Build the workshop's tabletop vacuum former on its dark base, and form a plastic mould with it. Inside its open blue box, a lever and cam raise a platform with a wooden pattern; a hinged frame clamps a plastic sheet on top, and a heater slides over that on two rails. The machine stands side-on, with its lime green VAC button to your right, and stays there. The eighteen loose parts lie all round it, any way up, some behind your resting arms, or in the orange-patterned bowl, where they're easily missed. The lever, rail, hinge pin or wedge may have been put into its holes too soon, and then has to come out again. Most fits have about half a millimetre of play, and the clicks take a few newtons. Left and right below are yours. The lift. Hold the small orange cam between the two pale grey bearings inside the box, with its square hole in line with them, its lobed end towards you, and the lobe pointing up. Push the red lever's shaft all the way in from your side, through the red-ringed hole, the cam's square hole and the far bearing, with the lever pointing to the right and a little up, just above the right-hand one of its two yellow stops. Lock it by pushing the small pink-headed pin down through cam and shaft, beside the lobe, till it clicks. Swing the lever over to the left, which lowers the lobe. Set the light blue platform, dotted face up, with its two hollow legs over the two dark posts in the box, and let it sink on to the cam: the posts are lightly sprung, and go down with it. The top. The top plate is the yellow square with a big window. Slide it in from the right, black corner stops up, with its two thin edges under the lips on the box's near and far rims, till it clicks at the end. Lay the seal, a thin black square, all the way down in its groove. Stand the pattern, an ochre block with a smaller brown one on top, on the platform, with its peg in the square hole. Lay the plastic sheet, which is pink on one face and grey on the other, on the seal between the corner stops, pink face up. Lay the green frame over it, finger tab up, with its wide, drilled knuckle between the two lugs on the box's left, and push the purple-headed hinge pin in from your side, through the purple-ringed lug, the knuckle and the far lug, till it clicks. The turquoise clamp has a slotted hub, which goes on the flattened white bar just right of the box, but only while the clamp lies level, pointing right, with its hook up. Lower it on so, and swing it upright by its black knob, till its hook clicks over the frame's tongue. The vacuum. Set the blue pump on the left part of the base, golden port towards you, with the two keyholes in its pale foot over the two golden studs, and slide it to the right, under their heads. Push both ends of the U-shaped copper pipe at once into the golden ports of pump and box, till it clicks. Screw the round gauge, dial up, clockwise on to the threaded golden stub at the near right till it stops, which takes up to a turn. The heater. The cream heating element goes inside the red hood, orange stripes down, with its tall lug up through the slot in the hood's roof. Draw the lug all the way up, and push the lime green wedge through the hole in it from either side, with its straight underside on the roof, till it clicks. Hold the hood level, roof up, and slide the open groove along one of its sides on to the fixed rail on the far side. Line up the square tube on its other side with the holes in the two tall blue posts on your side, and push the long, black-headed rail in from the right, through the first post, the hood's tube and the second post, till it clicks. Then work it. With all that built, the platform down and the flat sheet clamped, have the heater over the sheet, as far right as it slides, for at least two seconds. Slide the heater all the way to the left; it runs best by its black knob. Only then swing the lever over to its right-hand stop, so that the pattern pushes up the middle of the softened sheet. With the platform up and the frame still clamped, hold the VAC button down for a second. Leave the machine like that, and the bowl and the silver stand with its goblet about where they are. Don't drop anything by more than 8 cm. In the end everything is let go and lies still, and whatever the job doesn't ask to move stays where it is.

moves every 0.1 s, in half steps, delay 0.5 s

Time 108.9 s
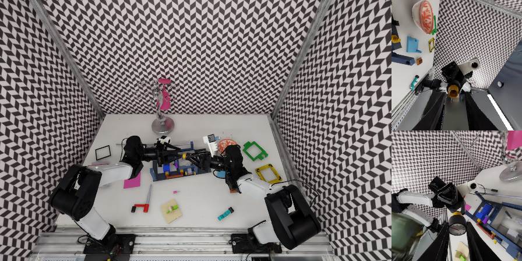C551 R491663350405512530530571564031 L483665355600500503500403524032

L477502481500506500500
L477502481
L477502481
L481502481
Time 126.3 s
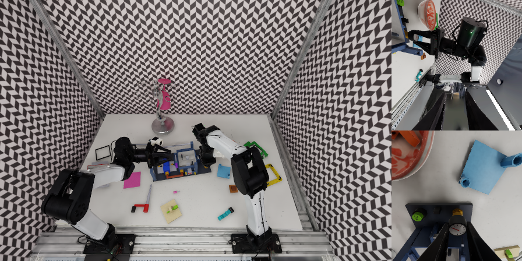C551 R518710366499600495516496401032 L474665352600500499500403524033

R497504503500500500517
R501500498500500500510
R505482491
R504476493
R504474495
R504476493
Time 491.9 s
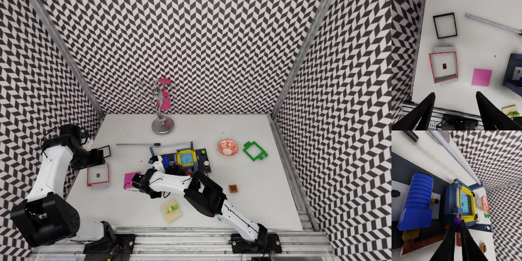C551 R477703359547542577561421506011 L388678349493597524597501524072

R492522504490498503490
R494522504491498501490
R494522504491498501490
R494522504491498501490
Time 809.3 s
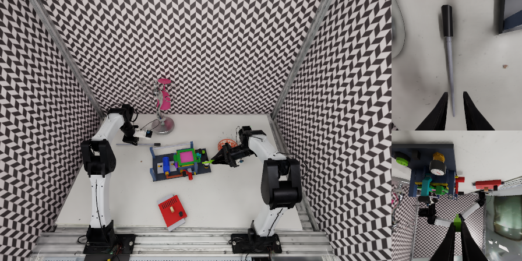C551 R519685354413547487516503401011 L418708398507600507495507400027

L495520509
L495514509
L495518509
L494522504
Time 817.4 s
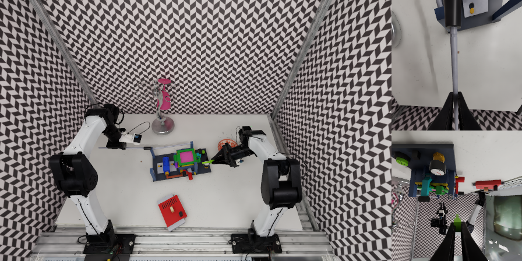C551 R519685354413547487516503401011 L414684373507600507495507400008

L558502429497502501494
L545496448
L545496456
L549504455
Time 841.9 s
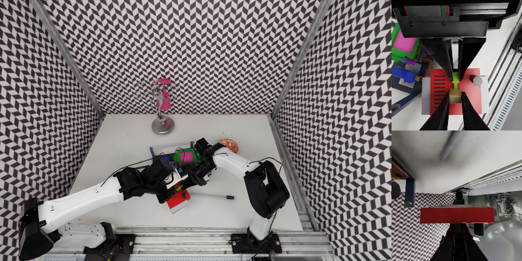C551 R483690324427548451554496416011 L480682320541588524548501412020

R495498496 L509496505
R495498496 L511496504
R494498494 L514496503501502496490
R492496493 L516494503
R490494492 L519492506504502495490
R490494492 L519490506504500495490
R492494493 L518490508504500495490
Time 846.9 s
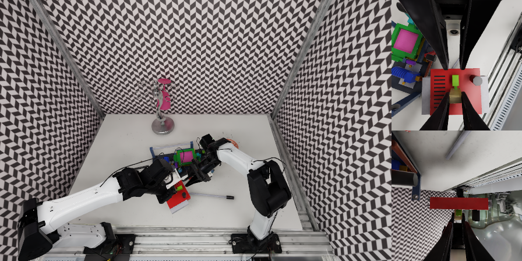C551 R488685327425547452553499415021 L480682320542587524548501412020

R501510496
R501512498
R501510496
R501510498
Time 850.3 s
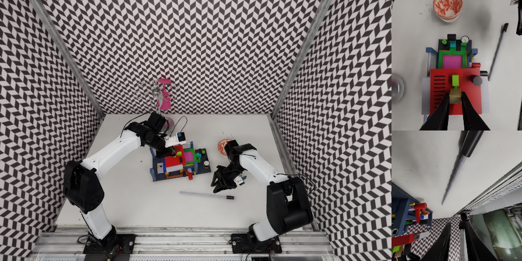C551 R522698325444578470526482405026 L476680364547587514520505402020

R550510515517522476500 L500510487492504499490
R548510508517522476500 L499508491492502499490
R541506510515520480500 L499508496
R529508514514514484500 L499504497
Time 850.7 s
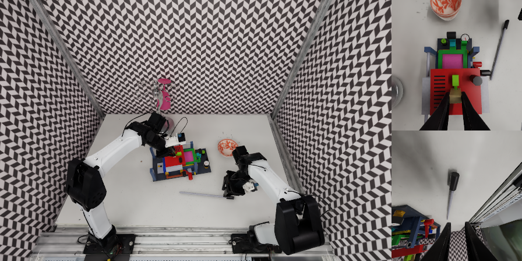C551 R535703323457589483507484401026 L476681365547587513517505402020

R520512515512510489500
R512512515513506492500
R509510516513506494500
R506508519515504494500
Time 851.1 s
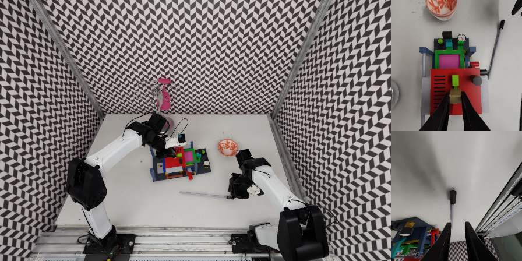C551 R542706322466593489496487401026 L477682363548587509515502401020

R504508518515504494500
R504504518514504496500
R502498518513502498500
R502492520513500498500
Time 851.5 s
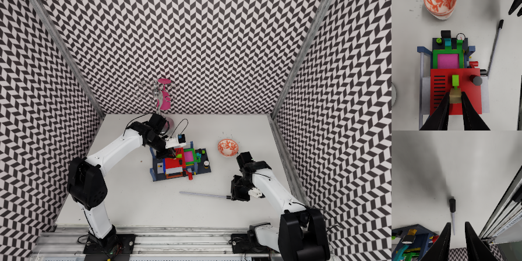C551 R545709321470595491491488401026 L477683363548587508515501401020

R500490517511500498500
R501490515511500498500
R501490515511500498500
R500492513509500499500
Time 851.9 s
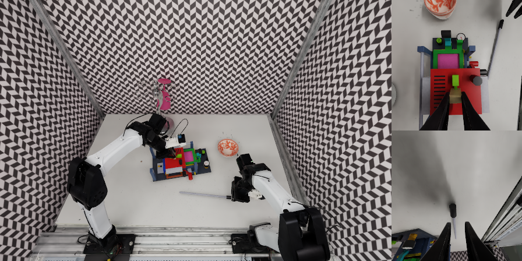C551 R546711322472596493488489401026 L477683363548587508515501401020

R499494508506500500500
R501498504
R499498504
hold
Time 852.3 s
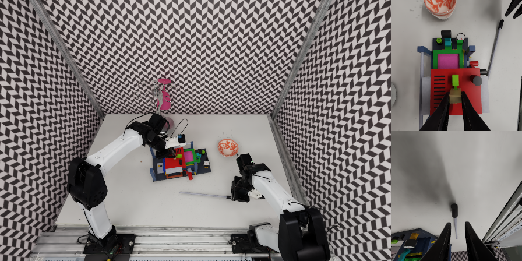C551 R546711322472596495488491401026 L477683363548587508515501401020

hold
hold
R500504500 L502502501
R499510497500496500500 L504508499502502501490
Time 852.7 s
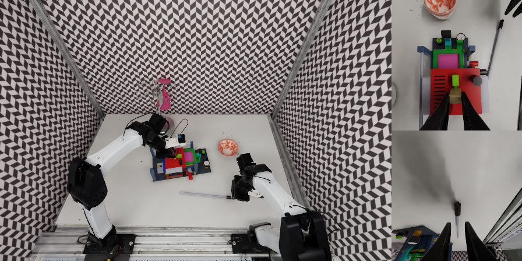C551 R546710324472596498488494401026 L477683363548587508515501401020

R497520497 L504512499
R495530496 L506516500
R492534497 L501518503
R494536500 L498520506
R496528501 L497520503
R496526501 L497520501
R496524501 L497522503
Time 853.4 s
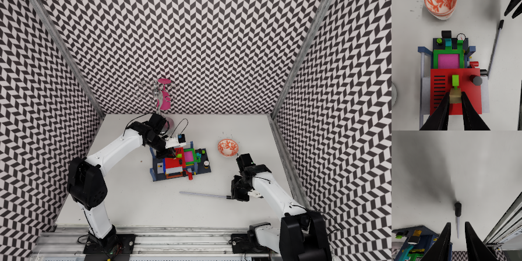C551 R546711324472596498488495401026 L477683363548587508515501401020

R496528499 L497522503
R499524497 L499522504
R499522497 L499522504
R499520497 L501524504
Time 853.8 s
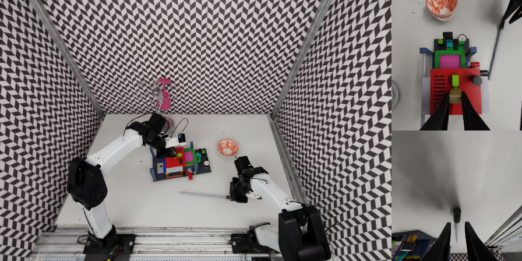C551 R544715324472596498490495401026 L477682364549587509515502401020

R497522497 L501524504
R498522495 L501524504
R499518496 L501522504
R502514494 L501520504
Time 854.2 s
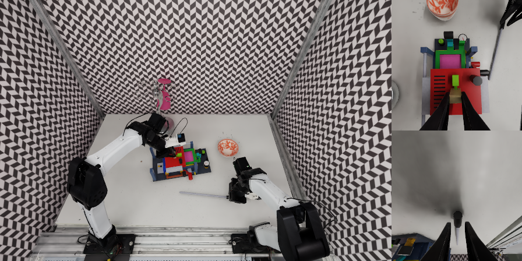C551 R544718324472596498490495401026 L477682364549587509515502401020

R502512494 L499518502
R503512492 L500512500
R503510492 L499506497
R503510491494502498500 L499506497
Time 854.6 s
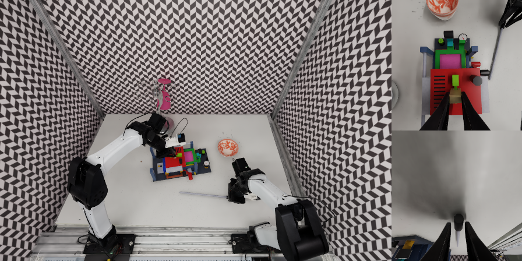C551 R543719324472596499490496401026 L477683364549587509515502401020

R503508492 L499504497
R502506494
hold
hold
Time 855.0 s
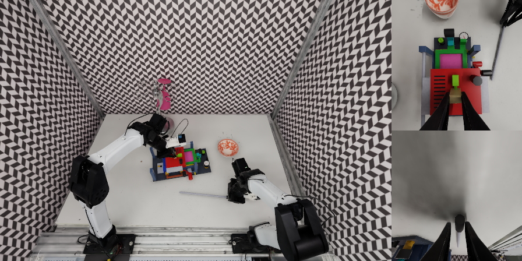C551 R543720325472596499489496401026 L477685365548587509514502401020

hold
hold
hold
hold
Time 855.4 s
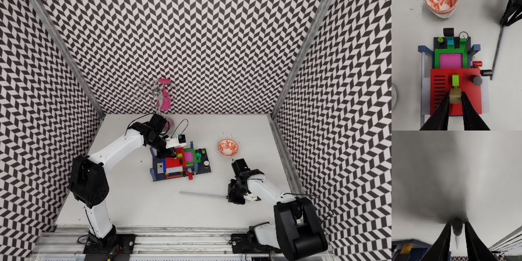C551 R543721324473596497489494401026 L477685365548587509514502401020

hold
hold
hold
R500500500500500500491
R500500500500500500491
R500500500500500500495
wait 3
R500500500500500500495
R500500500500500500495
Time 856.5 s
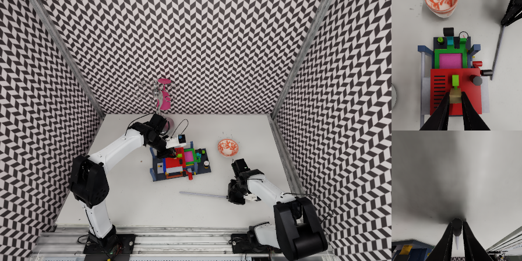C551 R543721324473596497489494401019 L477685365548587508514502401020

hold
hold
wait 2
R500500500500500500492
R500500500500500500492
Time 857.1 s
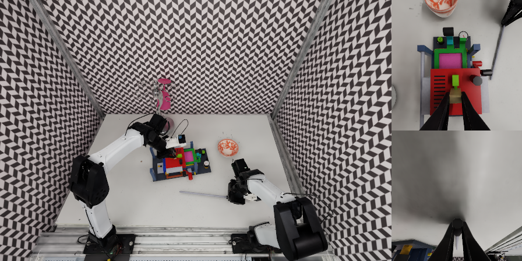C551 R543721324473596497489494401015 L477685365548587508514501401020

R500500500500500500493
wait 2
R500482500
R500464500
R499448502
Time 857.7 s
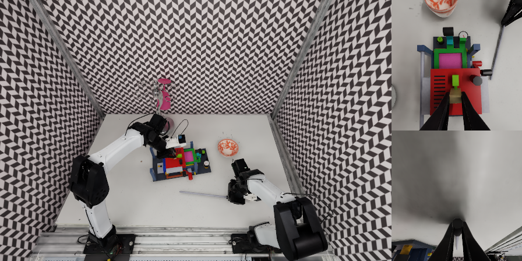C551 R543721324473596497489494401015 L477685365548587508514501401020

R499434504
R497446503
R498464499
R499480496
R498484499
R496482505
R496482507
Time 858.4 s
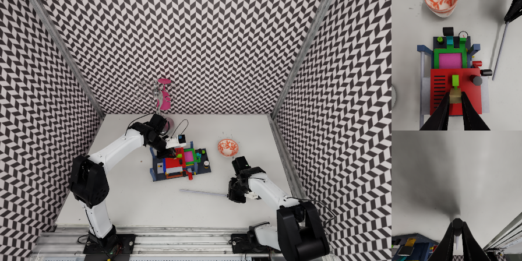C551 R544716324473596498488494401015 L477685365548587508514501401020

R496484507
R496488505
R497494501
hold
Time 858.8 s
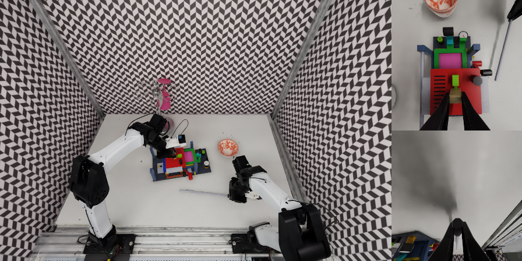C551 R544714323474596496488493401015 L477685365548587508514501401020

hold
hold
hold
R500476506 L499500502
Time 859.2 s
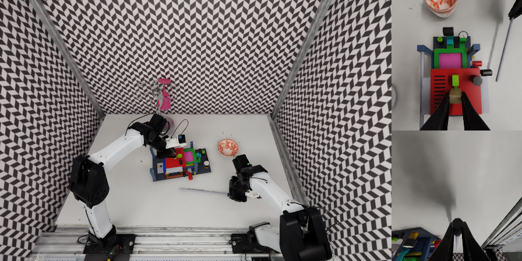C551 R544712324473596498489494401015 L477685365548587508514501401020

R499452508 L499500504500498500490
R501426509 L498500506
R502418501 L498500506
R506426489494500498490 L499500508
R514434496491496497490 L499496508
R522438510489494496490 L499496508
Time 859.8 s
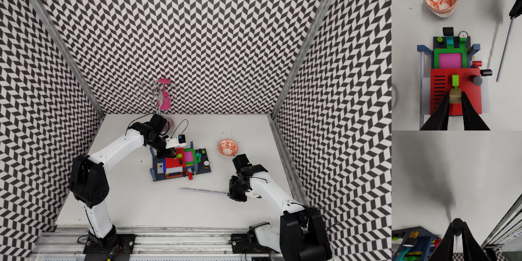C551 R543710324473596498488495401015 L477685365548587508514501401020

R524442521489490496490 L499496508
R531462538489486496490 L499496508
R534480548489482496490 L499496508
R538492555490478499490 L499498508
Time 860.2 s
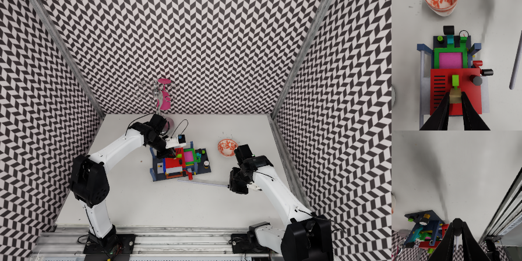C551 R542696328472596502489499401015 L476686365548587508515501401020

R541500560492476499490 L499498508
R544502562494476500490 L499498508
R546504562495476502490 L499498510
R551510562495476502490 L497500509
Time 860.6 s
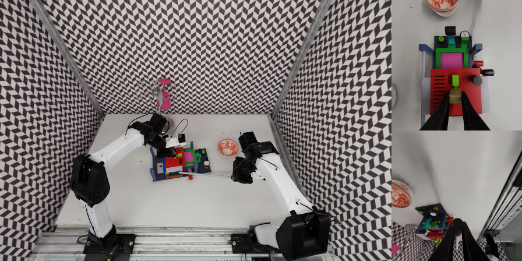C551 R546686335474596500491498400015 L476686366548587508515501401020

R554516559494476504490 L497500509
R555520555494476504490 L497500508
R558530552494476504490 L498500506
R560536548494478504490
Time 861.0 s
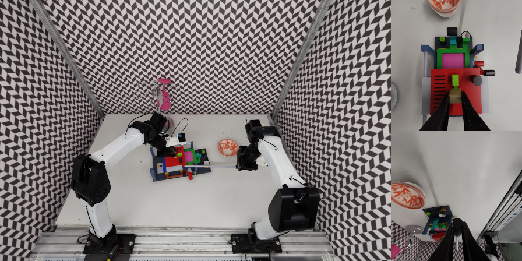C551 R553684347475597496498496400015 L476685367548587508515501401020

R559542543494478506490
R538534524494484506490
R527542513494486506490
R515548505496488505490
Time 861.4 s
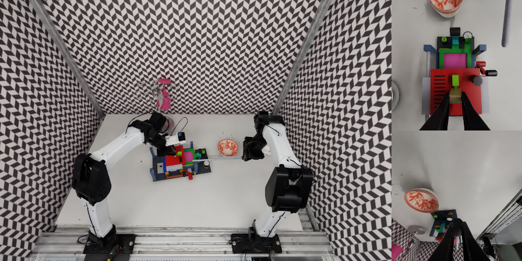C551 R561684358475597494506496400015 L476685368548587509516501401020

R516554508496490505490
R518558510496492505490
R514554507494494504490
R504546506494496504490
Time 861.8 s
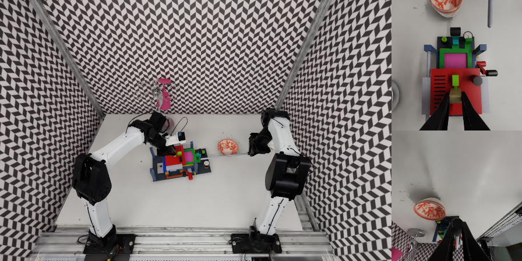C551 R570689366475597492513495401015 L476685368548587509516501401020

R494538504494498504490
R489536502494498504490
R487538502494498504490
R482540502494498504490
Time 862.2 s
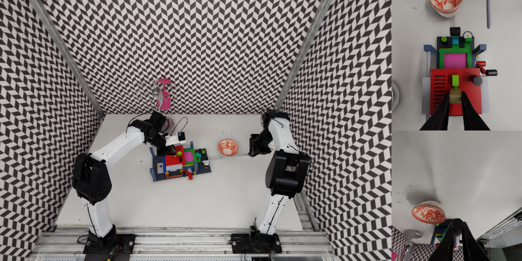C551 R572693367475596491517495402015 L476685368548587508515501401020

R480540502492500506490
R485536501492500506490
R490534499492502506490
R492530497492502504490
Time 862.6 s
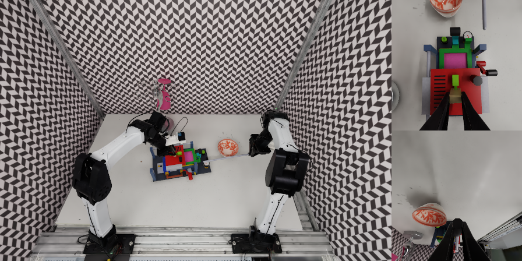C551 R572694369475597492518496402015 L476685368548587508515501401020

R495528496494502504490
R496528494492500504490
R496526494492500504490
R496526494492500504490
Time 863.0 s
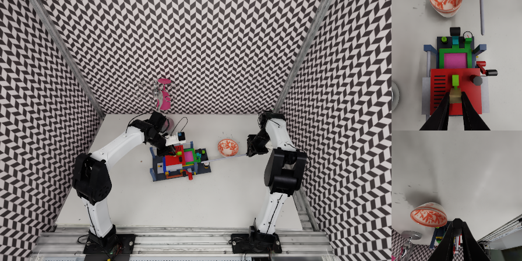C551 R570696370475596491519496402015 L476685368548587508515501401020

R496524494494500504490
R498516495
R498506499
hold
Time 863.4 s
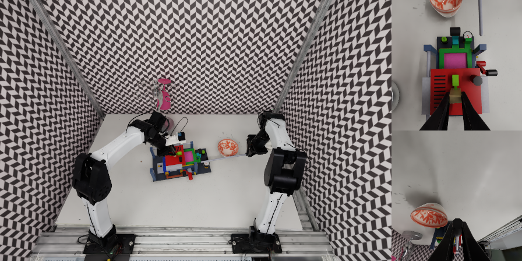C551 R569696370475596492518496402015 L476685368548587508515501401020

hold
hold
hold
R500500500
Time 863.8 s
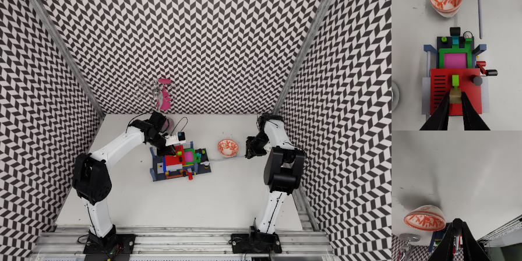C551 R569700369473596489518493402015 L476685368548587508515501401020

R496500499
R494500498
R491500497
R489498496
R487498495
R487496495
R487496495
R490492499
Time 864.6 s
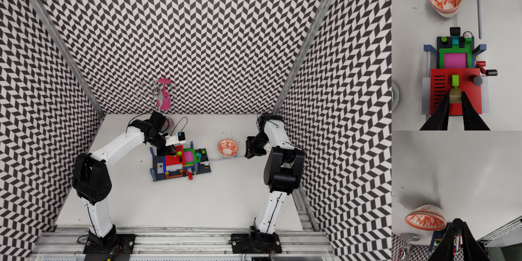C551 R569700369473596489518494402015 L476685368548587508515501401020

R492490499
R496490499
R496490499
R496488499
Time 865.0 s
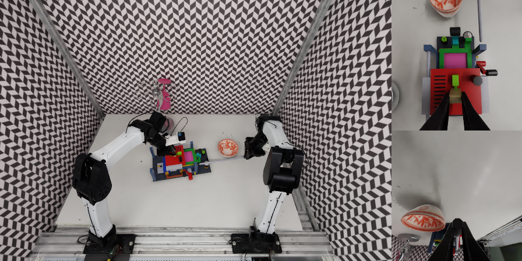C551 R567701369473595488519493402015 L476685368548587508515501401020

R496488499
R496488499
R497488497
R499490497
R500490500
R500494500
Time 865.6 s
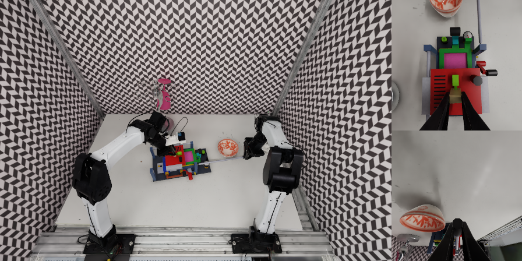C551 R566701369473595488519493402015 L476685368548587508515501401020

hold
hold
hold
R498500499
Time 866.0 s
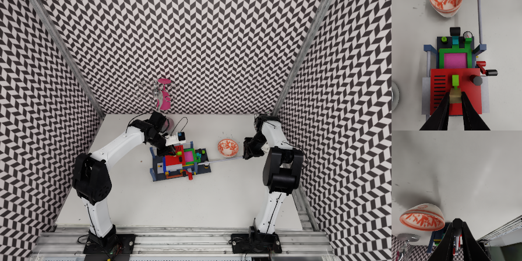C551 R566700368473596488519493402015 L476685368548587508515501401020

R496500499
R494500500
R494500500
R494500500
R494500500
R494500500
R493500502
R489500501
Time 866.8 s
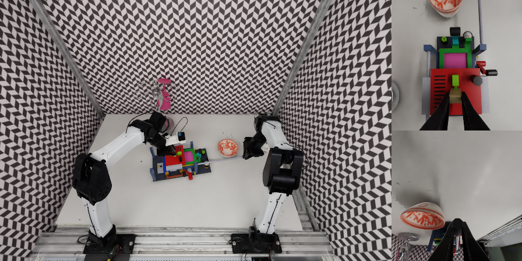C551 R565700368473596489519494402015 L476685368548587508515501401020

R485500499
R487500500
R485500499
R486500497
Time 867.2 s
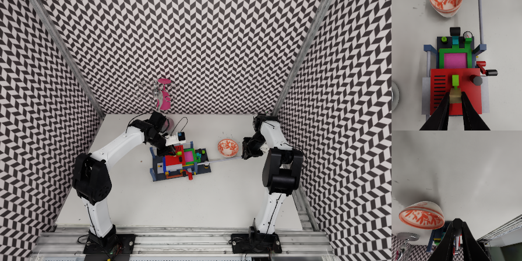C551 R564700368473596488519493402015 L476685368548587508515501401020

R486502497
R482502498
R480502497
R484502499
